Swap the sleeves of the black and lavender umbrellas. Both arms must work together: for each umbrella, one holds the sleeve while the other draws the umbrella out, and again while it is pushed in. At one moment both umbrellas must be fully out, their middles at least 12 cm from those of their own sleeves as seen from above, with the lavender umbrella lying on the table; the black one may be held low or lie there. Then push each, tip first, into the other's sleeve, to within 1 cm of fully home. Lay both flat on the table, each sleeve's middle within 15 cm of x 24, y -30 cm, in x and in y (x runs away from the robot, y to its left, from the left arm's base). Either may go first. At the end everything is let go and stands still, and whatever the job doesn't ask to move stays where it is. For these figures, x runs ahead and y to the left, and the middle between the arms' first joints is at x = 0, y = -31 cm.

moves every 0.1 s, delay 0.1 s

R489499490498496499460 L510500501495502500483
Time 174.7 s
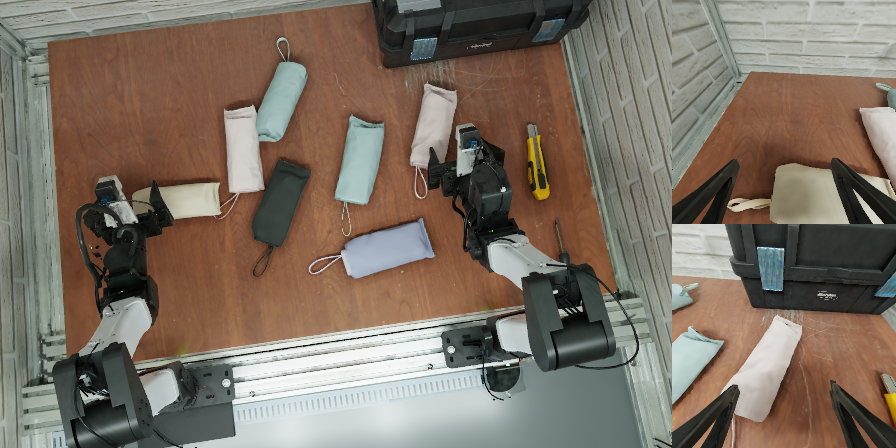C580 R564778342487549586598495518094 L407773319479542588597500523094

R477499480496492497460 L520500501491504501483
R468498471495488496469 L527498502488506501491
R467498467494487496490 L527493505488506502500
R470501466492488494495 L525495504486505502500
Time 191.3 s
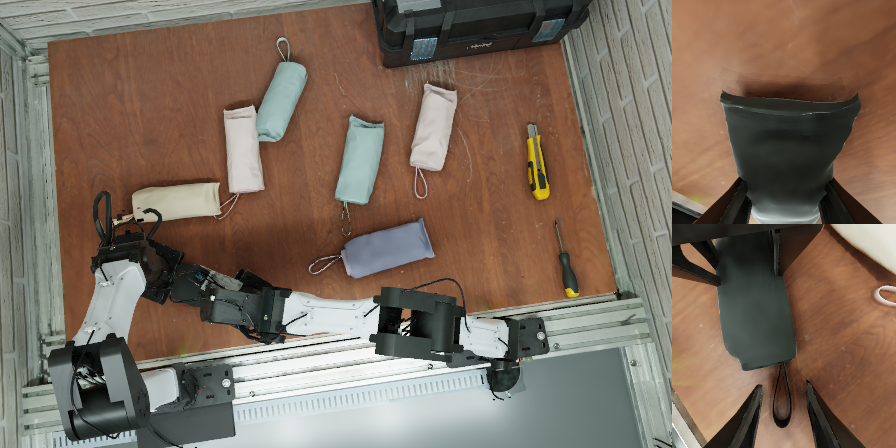C580 R453793272456586526551501586045 L422795280501600499537501593054

R502509498
R502509498
R503509498
R503509498
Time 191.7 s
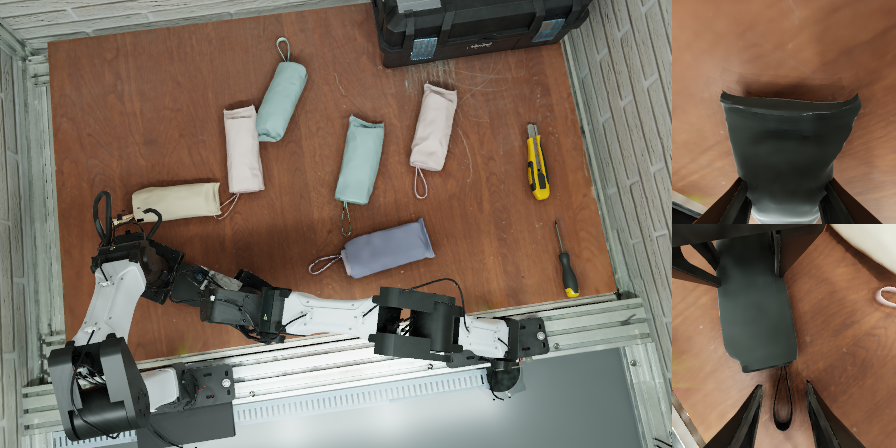C580 R453793272455586526551501586045 L422795280501600499537501593054

R503509498
R502507498
R501503499
hold
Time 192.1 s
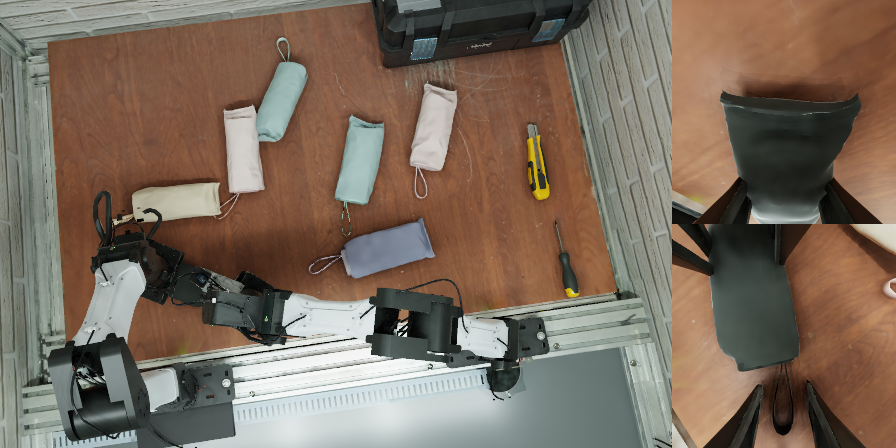C580 R454796271457586526551500586045 L422795280501600499537501593054

hold
hold
hold
R500499500500500500462
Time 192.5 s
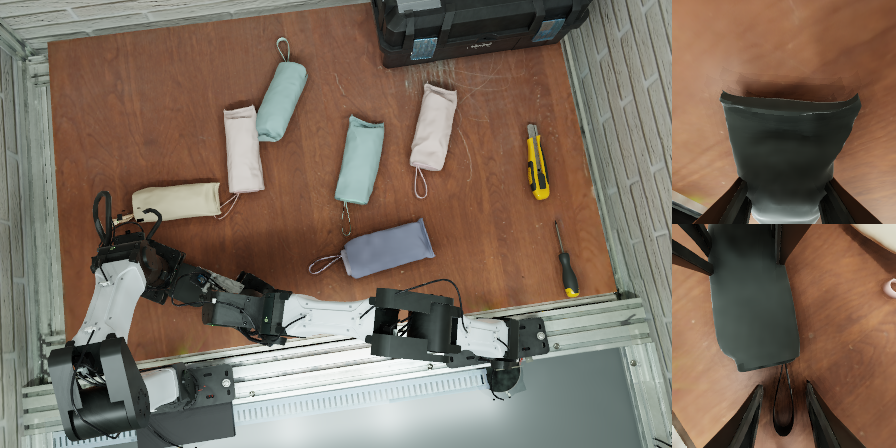C580 R453796271456586526551500586045 L422795280501600499537501593054

R500499500500500500462
R500499500500500500481
R500499501500500500492
R500499501500500500492
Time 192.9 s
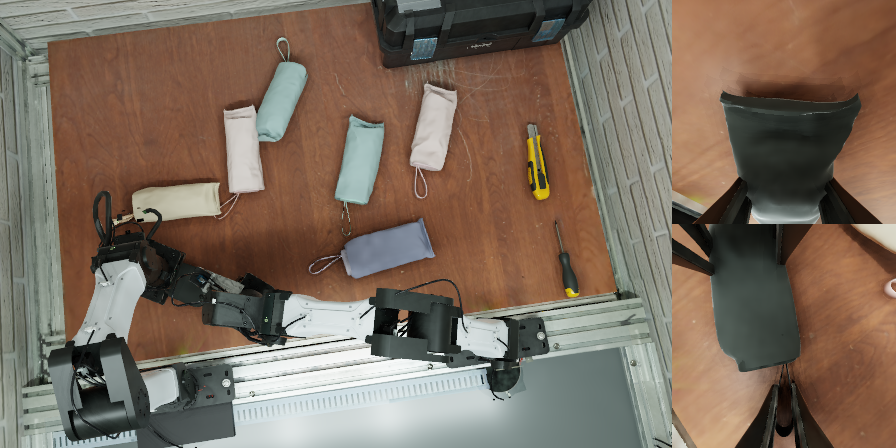C580 R453796271456586526551500586016 L422795280500600499537501593054

R500499501500500500492
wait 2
R502499500
R504499499
R509499497
R515499495
R524498492500498499490
R532497489499496497490
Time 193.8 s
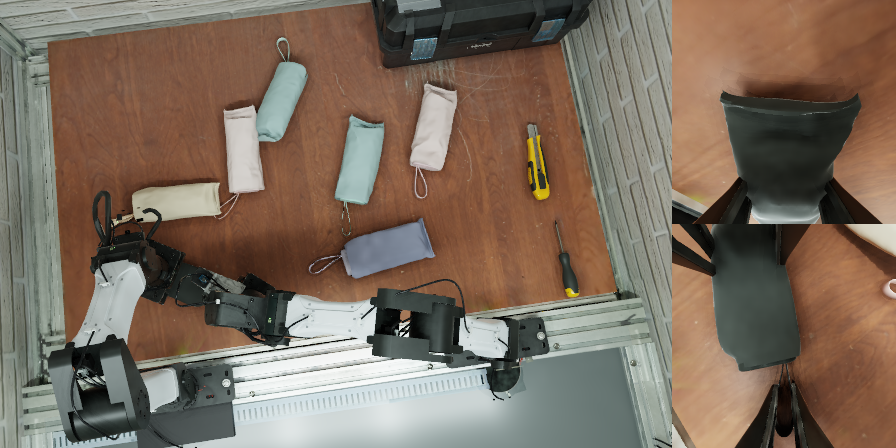C580 R454796271453584527551502586016 L422795279501600499537501593054

R543496485499493494490
R550496484498491492490 L495501502
R557497482498490490490 L490501504502499504490
R564500481498490487490 L485502507503498507490
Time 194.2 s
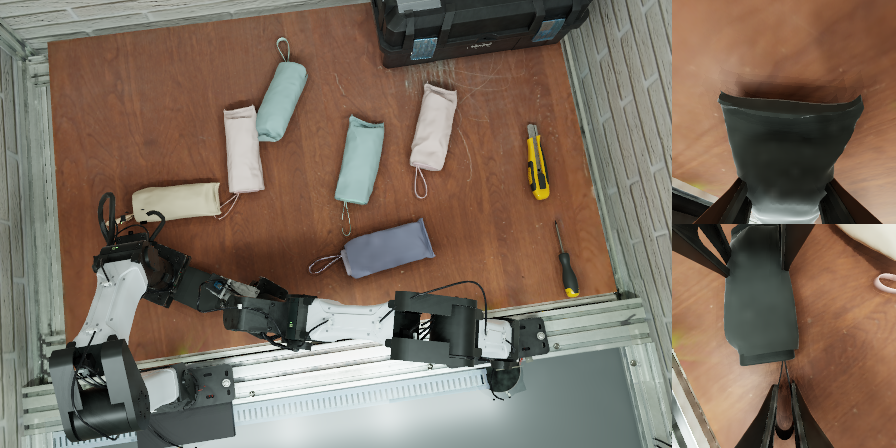C580 R463792267447582523545503589016 L427795277509599495538501592054

R555503484498492486490 L481502509504498510490
R552504483497492486490 L482502508503499509490
R549504482496493486490 L485502506502499508490
R547505482496494487490 L485502506502499508490
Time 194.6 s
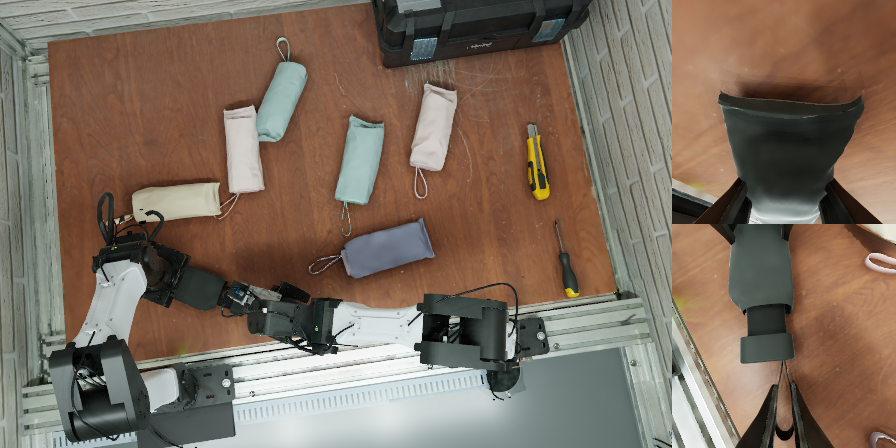C580 R472791265450584522542501591016 L425795278508600496538501593054

R546505482496495486490 L486502505502499508490
R544506483496496485490 L486502505502499507490
R546506483495496485490 L487502505502499507490
R544507484495496485490 L488502505502499507490
